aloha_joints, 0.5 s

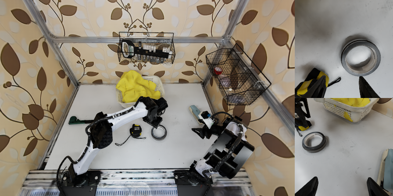R joints -45 83 50 -59 -57 -92, 253 -355 137, 56 62 -55, 74 -68 -2, 77. L joints -56 132 122 -72 -4 -20, 288 -94 99, 15 -10 -98, -57 -82 0, 53. Camera -125 -55 859, 63 0 -77, -1 -100 0
[-0.975, 2.312, 2.132, -1.253, -0.071, -0.353, 0.57, -0.785, 1.449, 0.866, -1.021, -0.996, -1.613, 0.83]

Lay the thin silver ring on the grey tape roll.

done
